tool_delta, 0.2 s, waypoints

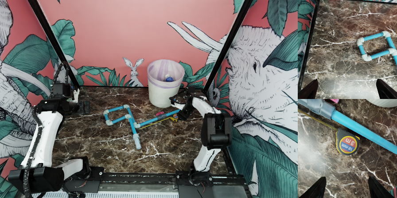R 247 777 530, -8 98 21, 63 -11 77, 66. L -367 614 453, -6 83 56, 99 0 10, 92. Camera 882, 2 76 65, 100 -2 0

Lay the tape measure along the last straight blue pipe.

R493506494480499557499 L500500500500500500501
